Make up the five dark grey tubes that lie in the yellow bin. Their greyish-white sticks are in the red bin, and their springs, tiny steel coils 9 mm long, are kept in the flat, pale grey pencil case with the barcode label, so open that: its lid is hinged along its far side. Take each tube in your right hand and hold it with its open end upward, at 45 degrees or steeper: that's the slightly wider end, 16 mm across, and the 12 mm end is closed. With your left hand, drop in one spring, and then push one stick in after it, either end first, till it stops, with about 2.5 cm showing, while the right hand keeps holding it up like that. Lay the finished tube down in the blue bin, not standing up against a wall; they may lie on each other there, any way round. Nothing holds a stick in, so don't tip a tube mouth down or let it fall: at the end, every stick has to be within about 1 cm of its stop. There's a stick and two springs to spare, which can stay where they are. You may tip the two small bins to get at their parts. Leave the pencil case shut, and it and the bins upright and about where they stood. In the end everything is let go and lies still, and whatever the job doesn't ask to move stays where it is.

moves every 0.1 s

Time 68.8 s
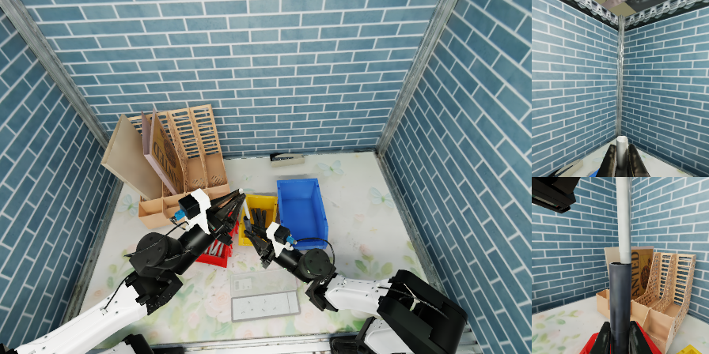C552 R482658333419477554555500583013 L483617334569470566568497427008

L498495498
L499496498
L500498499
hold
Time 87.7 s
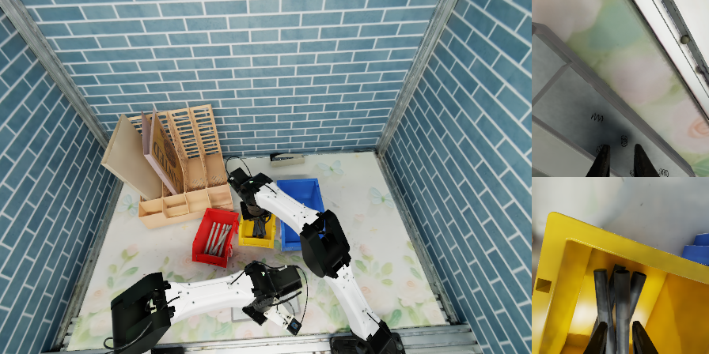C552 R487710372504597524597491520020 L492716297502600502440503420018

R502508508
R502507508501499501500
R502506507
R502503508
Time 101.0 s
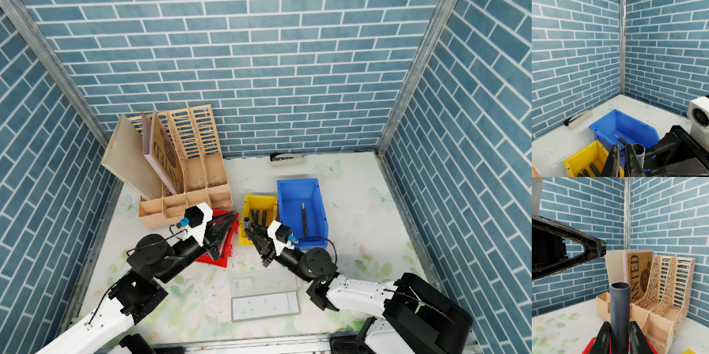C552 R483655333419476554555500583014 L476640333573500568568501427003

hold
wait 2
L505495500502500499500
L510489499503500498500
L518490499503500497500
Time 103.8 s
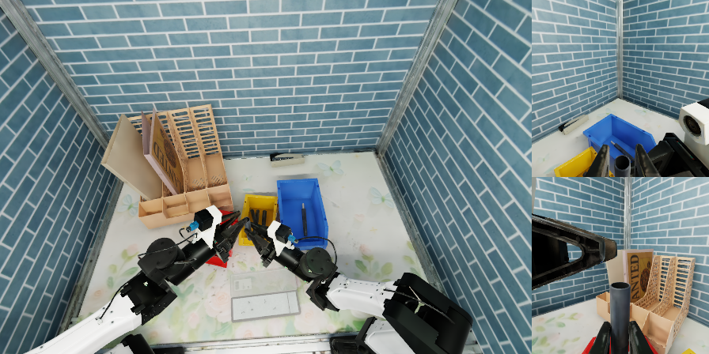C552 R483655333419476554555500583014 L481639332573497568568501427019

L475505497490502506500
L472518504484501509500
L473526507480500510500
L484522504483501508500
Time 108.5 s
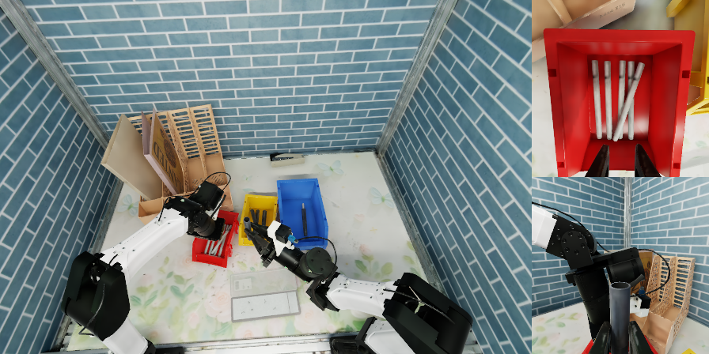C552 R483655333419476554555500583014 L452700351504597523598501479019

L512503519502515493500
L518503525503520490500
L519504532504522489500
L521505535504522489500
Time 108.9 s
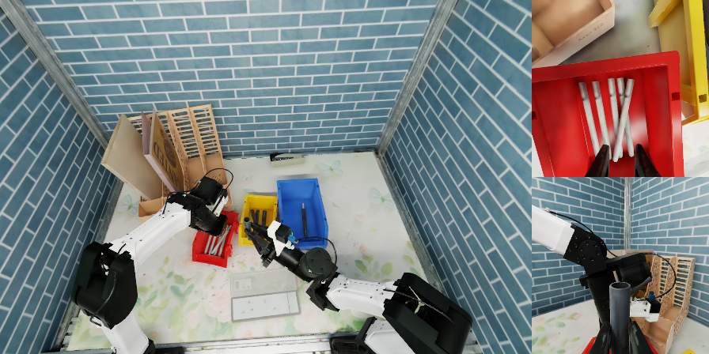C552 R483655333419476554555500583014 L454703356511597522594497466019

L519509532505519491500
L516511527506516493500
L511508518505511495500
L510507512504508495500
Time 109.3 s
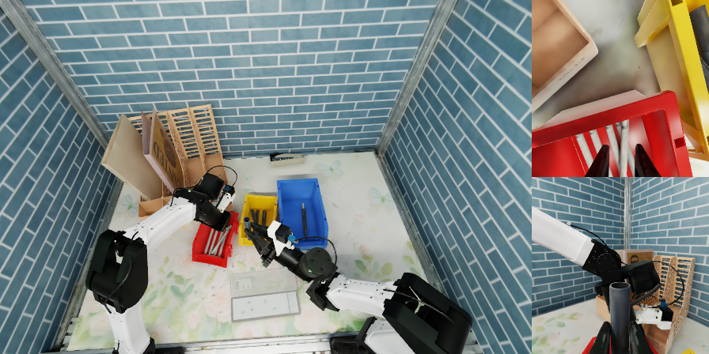C552 R483655333419476554555500583014 L458708363519596521588493453019

L508507508503505495500
L508508505502503496500
L506510502501502497500
L505513499499502497500
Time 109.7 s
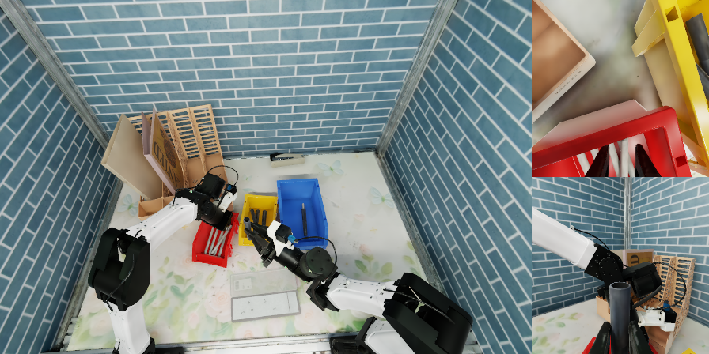C552 R483655333419476554555500583014 L459709365521595523587493451019

L504513497499502498500
L503513497499502498500
L503513496499502498500
L503513497499502498500
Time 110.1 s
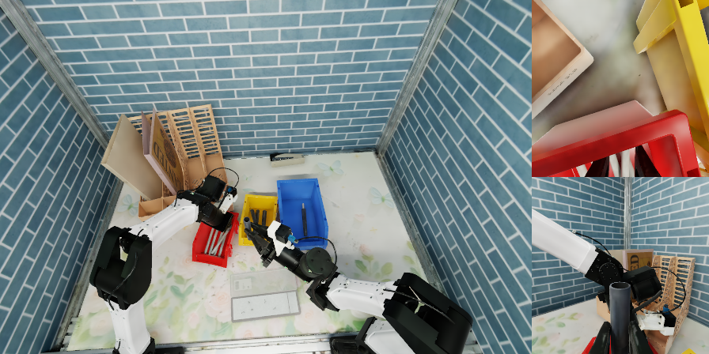C552 R483655333419476554555500583014 L459712365521595523587493451019

L503511497499502498500
L503508497499502498500
L503506497499502498500
L503505497499502497500
L503505498499502497500
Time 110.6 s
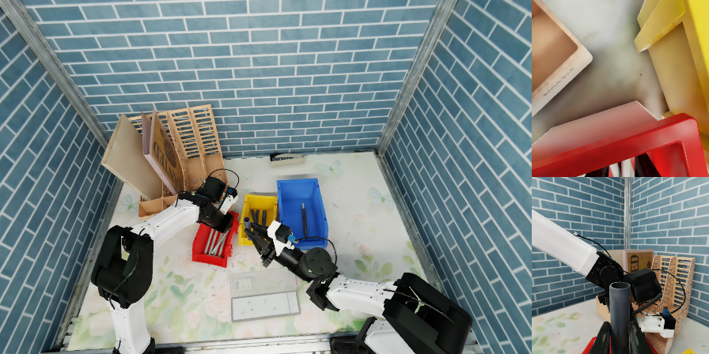C552 R483655333419476554555500583014 L459713365521595522587493451019

L503505497499502498500
L502504498
L501503499
hold
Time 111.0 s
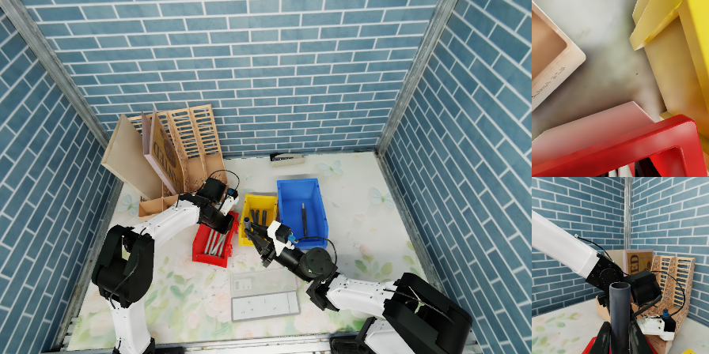C552 R483655333419476554555500583014 L460714364522595521586491450019

hold
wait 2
L500503500
L501505500501499500500
L501506500
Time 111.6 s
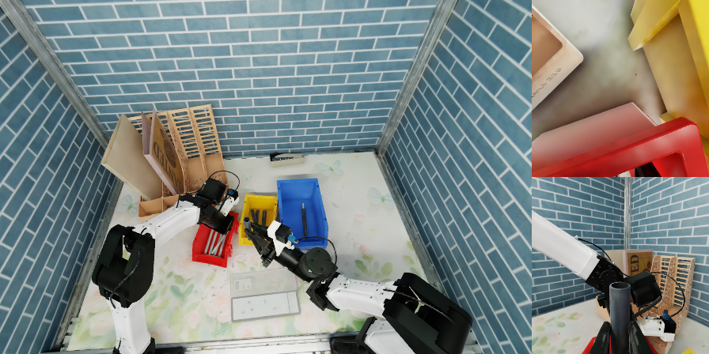C552 R483655333419476554555500583014 L460715364523595521586491449019

L501507501
L501506502
L501505501
L501503500
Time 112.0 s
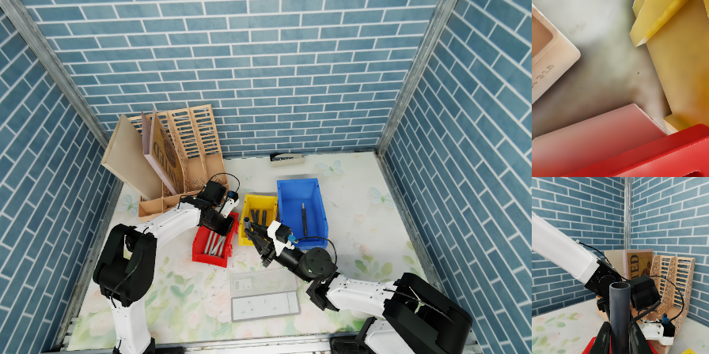C552 R483655333419476554555500583014 L460718364523595521586491449019

L502501501500499500500
L502499501
L502499501
L502498502500499500487
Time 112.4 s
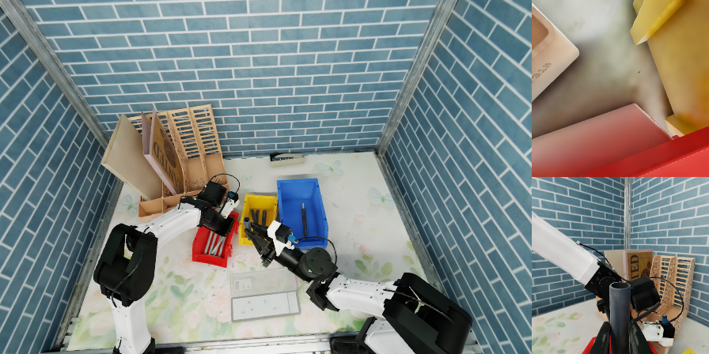C552 R483655333419476554555500583014 L460718364523595521586491449016

L502498501500499500487
L502497502500499500494
L501497502
L501497502
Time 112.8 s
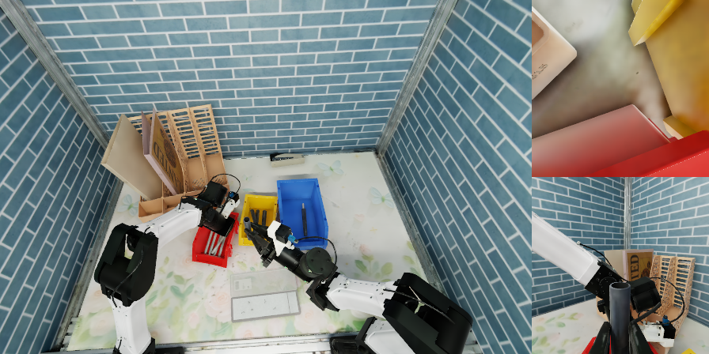C552 R483655333419476554555500583014 L460718364523595521586490450008

L500497502
L500498501
hold
hold
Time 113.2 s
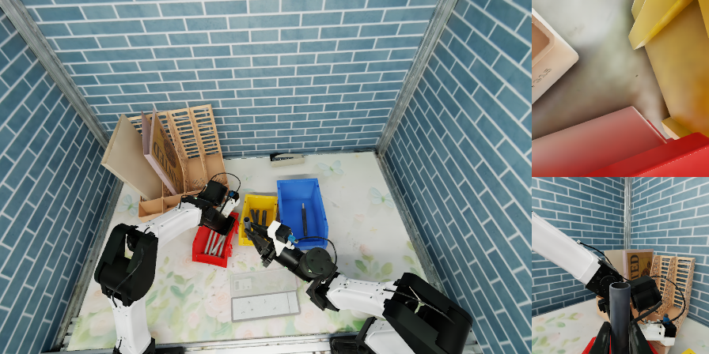C552 R483655333419476554555500583014 L461718364523595521586490450008

hold
hold
hold
L497486502502501500500
L494471504503501499500
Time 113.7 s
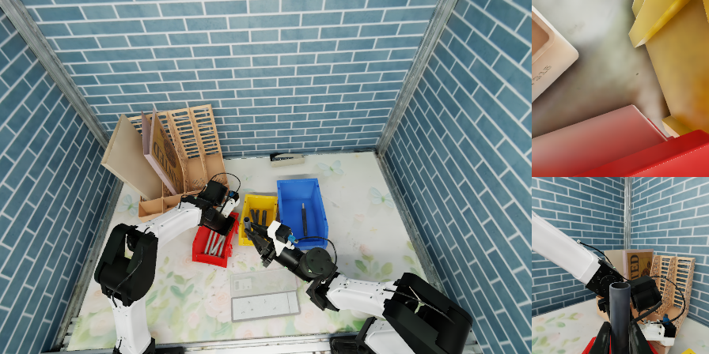C552 R483655333419476554555500583014 L460717364522595521586490450008

L493457504505501498500
L494444504507501497500
L501432503512501494500
L509425504516501492500
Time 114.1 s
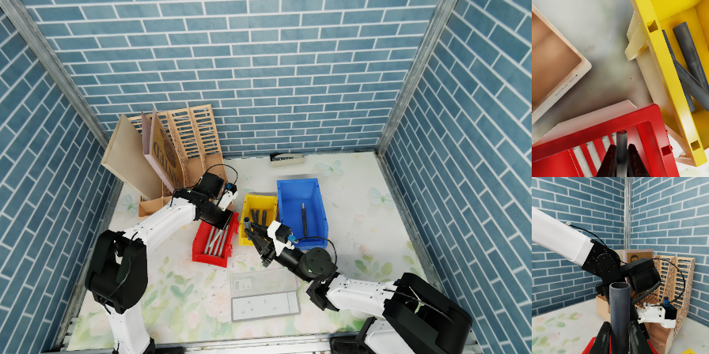C552 R483655333419476554555500583014 L460704365525593526586492449008

L514429504520502489500
L517434507522502488500
L520440508524502486500
L521446506525502485500
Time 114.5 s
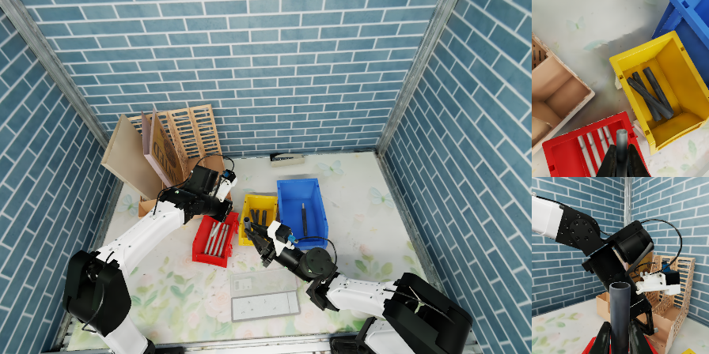C552 R483655333419476554555500583014 L465686367534583544584494446008

L522451502524503484500
L524449501525503483500
L524443499526504482500
L523438497526504481500
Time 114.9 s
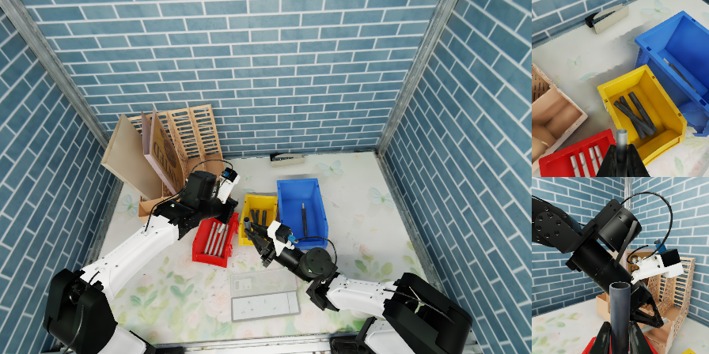C552 R483655333419476554555500583014 L471675365544569558582496442008

L519432494527504481500
L517428491527504480500
L513426487526504480500
L510425484526504479500
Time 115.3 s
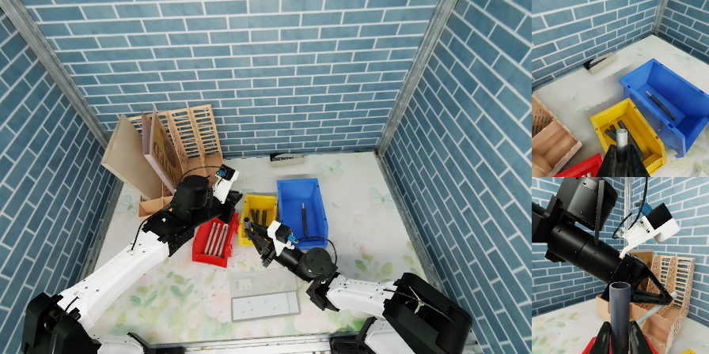C552 R483655333419476554555500583014 L476661362554551568579497439008

L506425480526504479500
L504426477526504479500
L501426473526504479500
L499426471526504479500
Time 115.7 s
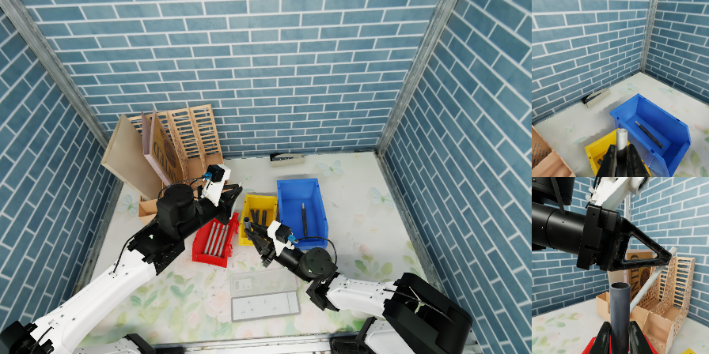C552 R483655333419476554555500583014 L478641355563523574577498436008

L496427467525505479500
L493428464525505479500
L491431459524506479500
L489433455524507479500
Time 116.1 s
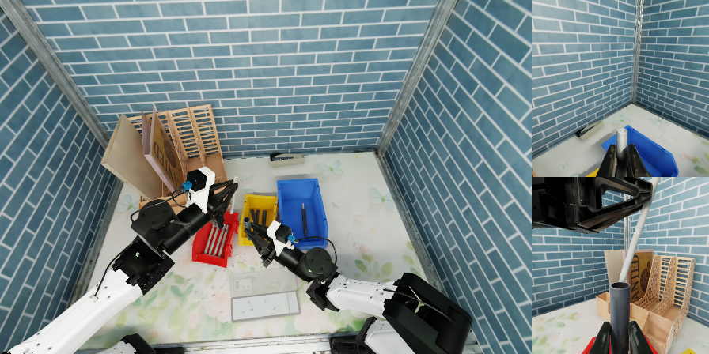C552 R483655333419476554555500583014 L477626347567500574574499433008

L490442457521505480500
L491449461519503481500
L500471473513502486500
L505488485509500491500
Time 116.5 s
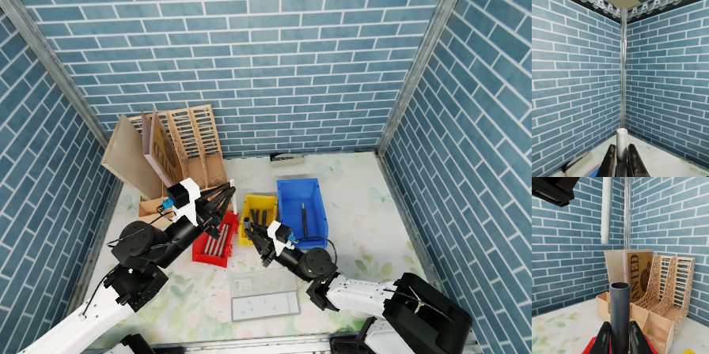C552 R483655333419476554555500583014 L478613335570477567569500428008

L507499493505499495500
L507503497504499497500
L503501498504499497500
L500500497504499497500
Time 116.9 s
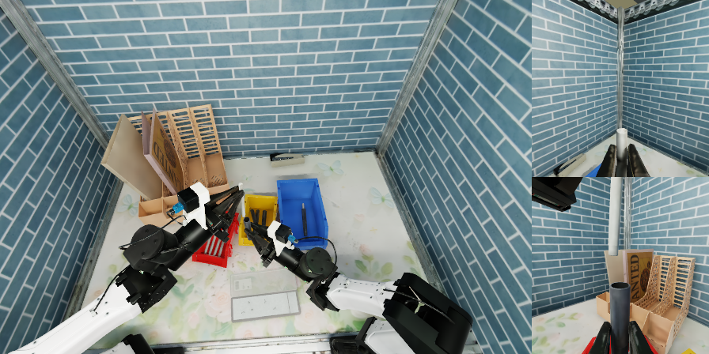C552 R483655333419476554555500583014 L483615334571476566568499427008

L498501496504499498500
L499502495504499498500
L499503495504499498500
L499502496504499498500
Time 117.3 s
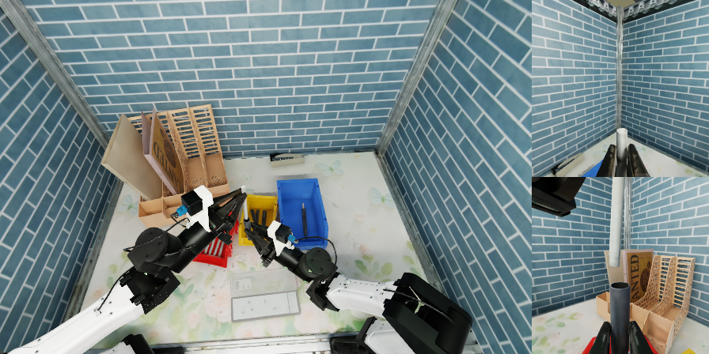C552 R483655333419476554555500583014 L484617334571476566568499427008

L497502497504499498500
L495501497504499498500
L495499497504499498500
L495497497504499498500
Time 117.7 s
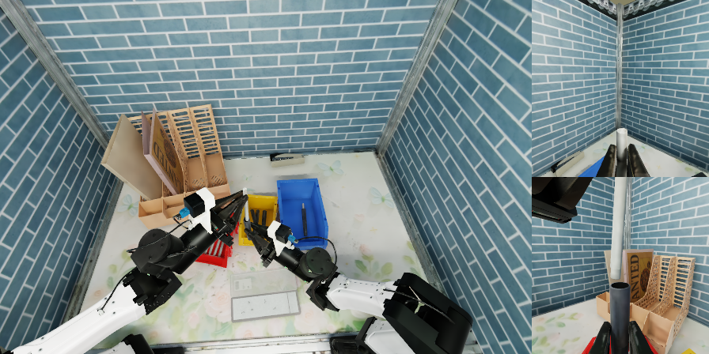C552 R483655333419476554555500583014 L484619334571476566568499427008

L495496497504499498500
L495496497504499498500
L495496497504499498500
L495496497504499498500
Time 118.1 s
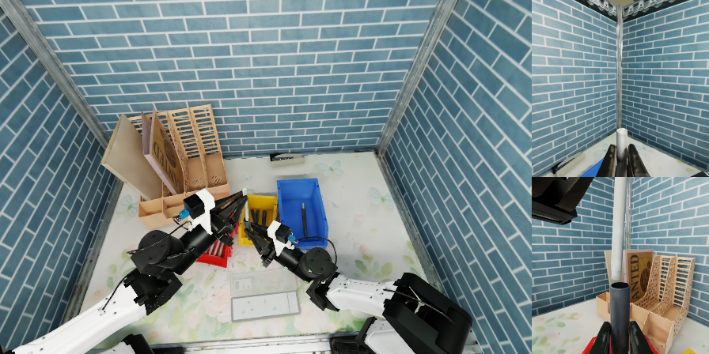C552 R483655333419476554555500583014 L484619334571475566568499427008

L496495497503500498500
L496494498
L497495498
L499497498
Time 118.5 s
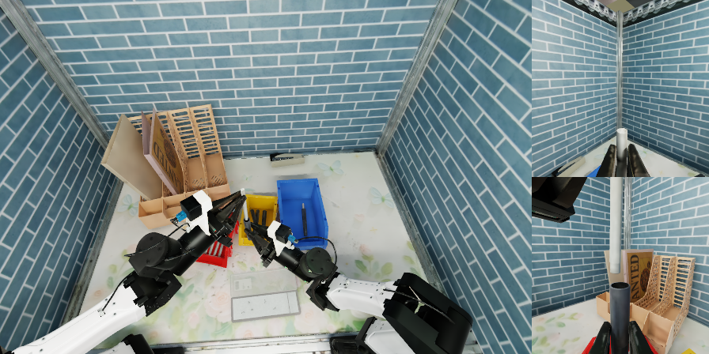C552 R483655333419476554555500583014 L483617333570472566568500427008

hold
L501502500
L501502500
L501502500
L501502501
L500502501
L500502501
L501502500
L501502500
L500502500
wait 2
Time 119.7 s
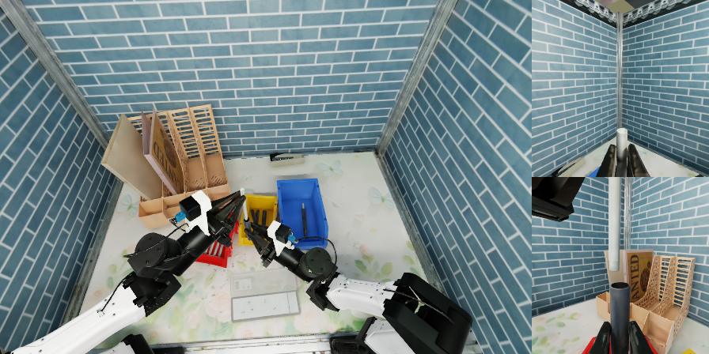C552 R483655333419476554555500583014 L483617333570472566568500427008

hold
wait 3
L501502499
L501504499
L501505500
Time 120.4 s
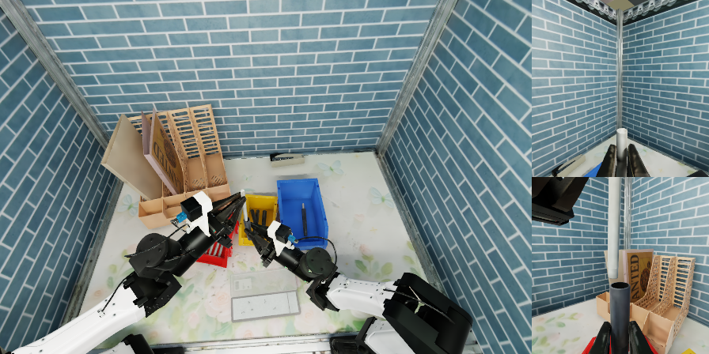C552 R483655333419476554555500583014 L483619333570474566568500427008

L501503501
hold
L500497500
L500496500
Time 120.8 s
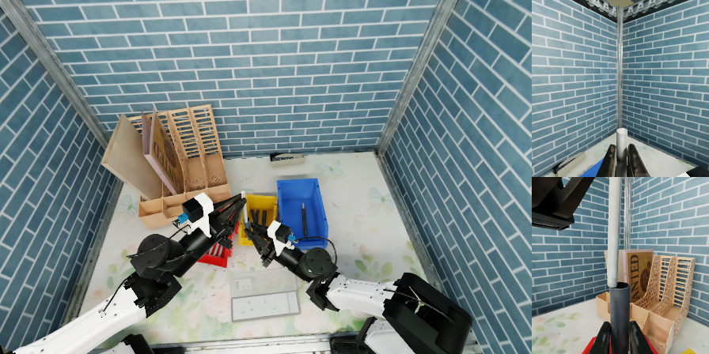C552 R483655333419476554555500583014 L484620333571474566568500427008

L501497500
L501496500
L501496500
L501497501
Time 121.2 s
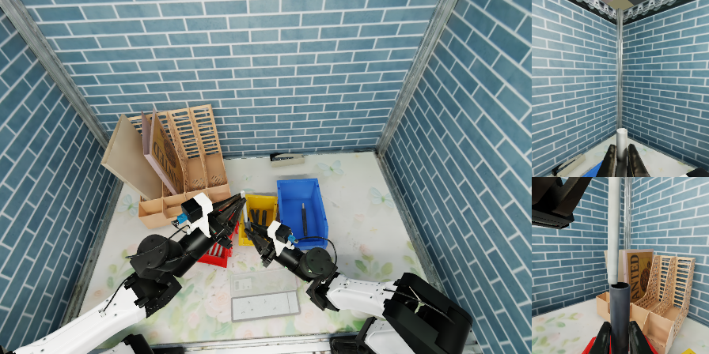C552 R483655333419476554555500583014 L483620333570473566568500427008

hold
hold
hold
hold
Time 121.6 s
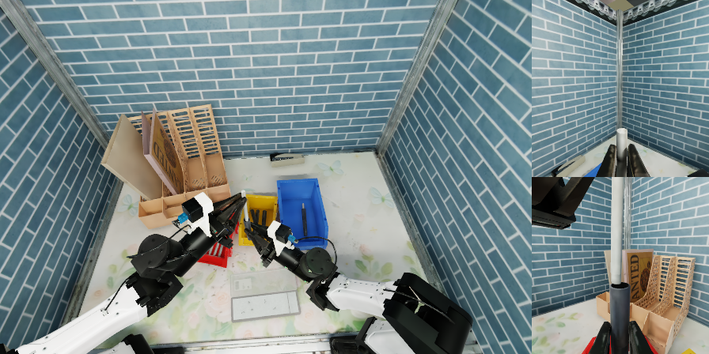C552 R483655333419476554555500583014 L484620333570472566568500427008

hold
L499499499
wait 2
L500500500
L500501500
L500502501501501500500
L500504503
L500506504
L500510505
L500511505
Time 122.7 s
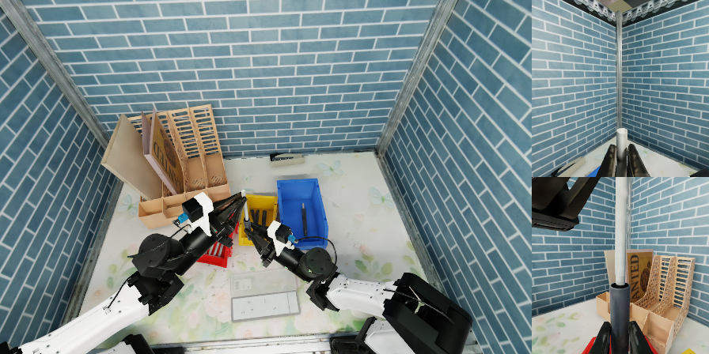C552 R483655333419476554555500583014 L484620334571471565568501427008

L500511503499499501500
L500510501
L499510500
L499508501
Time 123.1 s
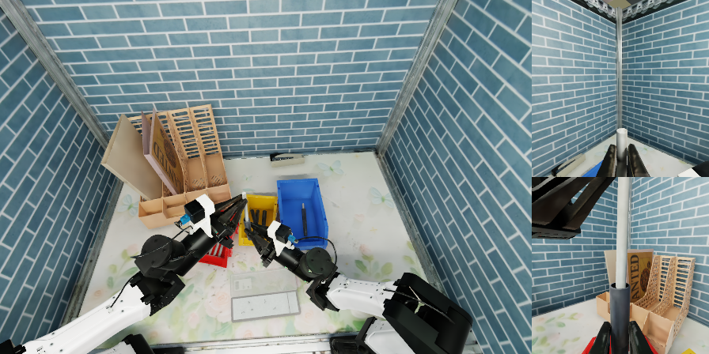C552 R483655333419476554555500583014 L484623334571473565568501426008

L499505501
L499502501
L499502501
L499503501
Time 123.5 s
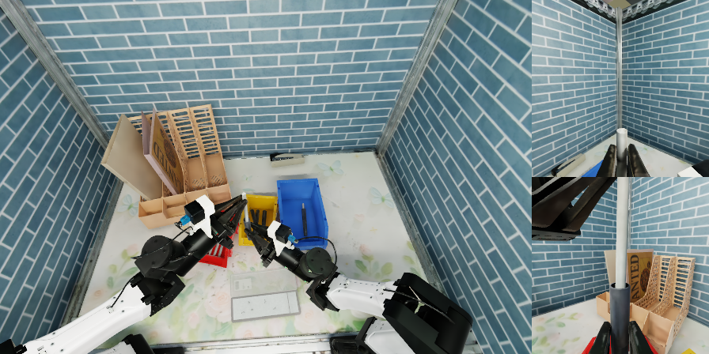C552 R483655333419476554555500583014 L484623334571472565568501426008

L500503501
L500503501
L499502501
hold
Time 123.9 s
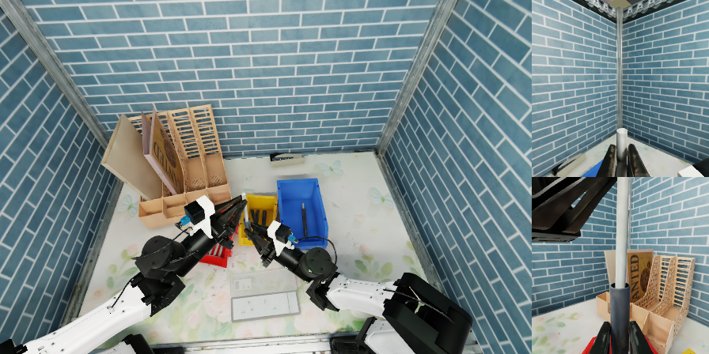C552 R483655333419476554555500583014 L483624334571472565568501427008

hold
hold
hold
L500503500500500499500
L499506499500500498500
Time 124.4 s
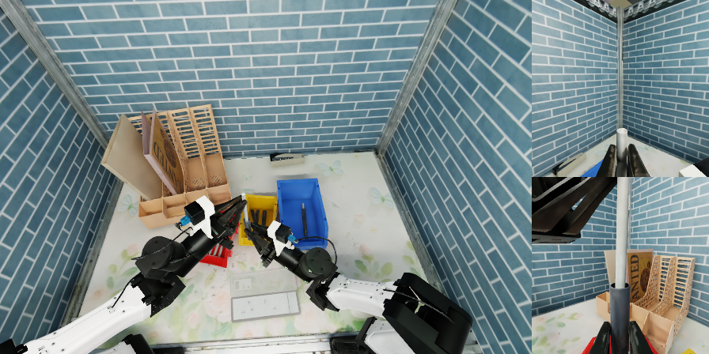C552 R483655333419476554555500583014 L483624334570472566568500427008

L499514500
L499519500501500497500
L499523500501500497500
L499524499501500497500
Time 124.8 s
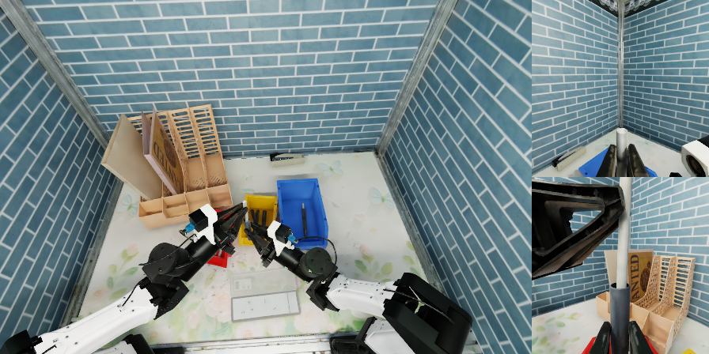C552 R483655333419476554555500583014 L483633335570473566569500427008

L499522499501500497500
L499520499502500497500
L499513499502500497500
L499512500501500498500
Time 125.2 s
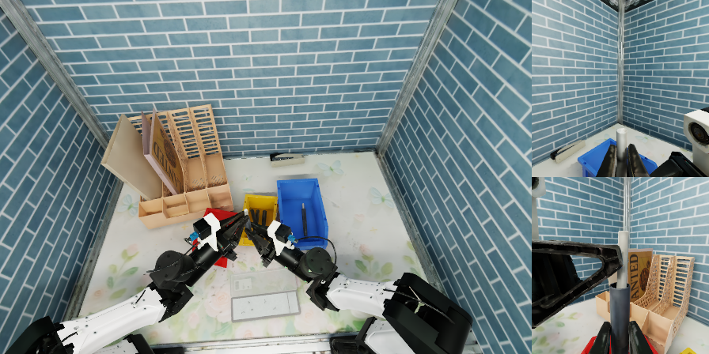C552 R483655334419477554556500583014 L483642334570473566568499427008

L499509500
L500508500
L500508500500500500500
L501509500
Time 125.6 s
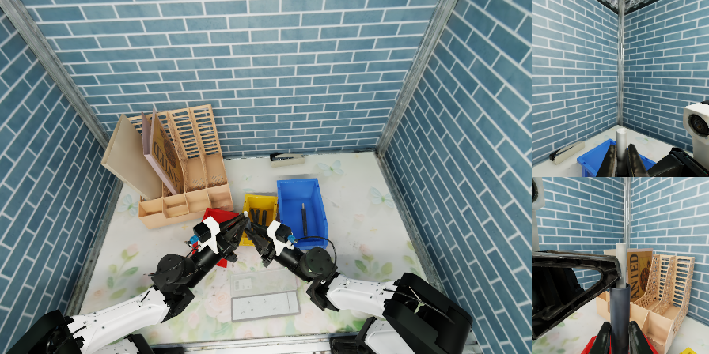C552 R483656334419477554555500583014 L483643334569470566568499427008

L501509501
L502509501
L502508501498501502511
L502508502498501502511
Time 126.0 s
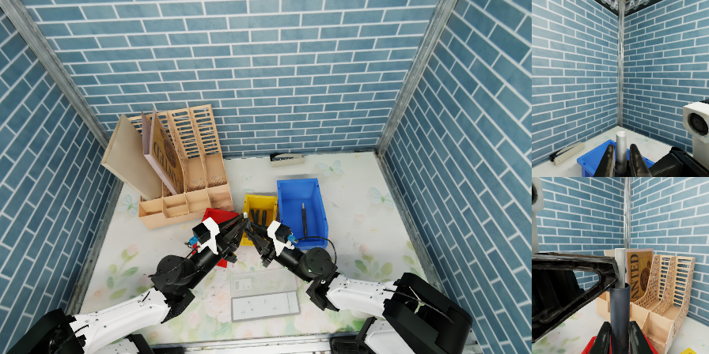C552 R483655333419476554555500583014 L483644334569470565568499427014

L502508501498501502508
L503507501498501502500
L503507500
L502506501
L499505499
L497505498
L495504495
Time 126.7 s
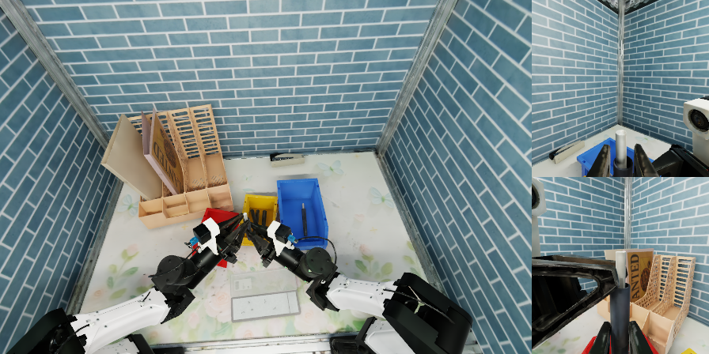C552 R483655333419477553555500583014 L483645334570471566568499427018

L494502493
L494496494
L495491495
L496490497
